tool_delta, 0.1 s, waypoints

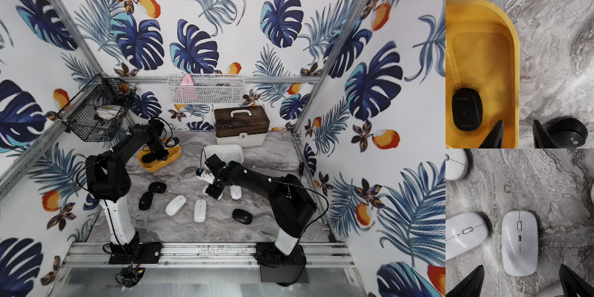R -45 719 327, -31 94 14, 42 0 91, 81. L -333 688 495, -4 99 15, 64 14 -76, 34. Camera 796, 0 78 63, 100 0 0

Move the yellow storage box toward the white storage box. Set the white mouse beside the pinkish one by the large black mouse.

R499502519501499500499 L498498535499499499499
